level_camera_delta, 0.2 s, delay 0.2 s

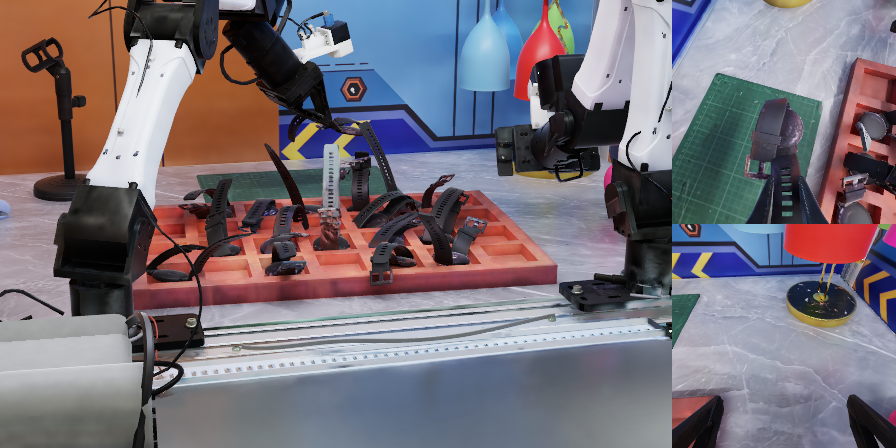R 289 389 1545, -5 40 92, 100 -4 7, 96. L -22 338 1590, 57 75 32, 48 1 -88, 19. Camera 471, 0 30 95, 100 0 0

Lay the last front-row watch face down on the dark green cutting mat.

R500500500500500500500 L502552510499505497495
